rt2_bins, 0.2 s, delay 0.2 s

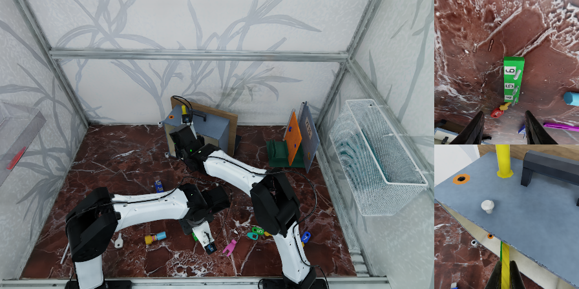R 469 44 200, 83 15 -53, 17 -99 -1, 6. L 207 13 72, 25 7 -97, -48 88 -6, 46. Camera -151 -43 902, 65 -2 -76, -1 -100 2

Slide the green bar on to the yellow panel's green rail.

0 128 128 128 128 128 128 255 128 128 128 129 128 129 131
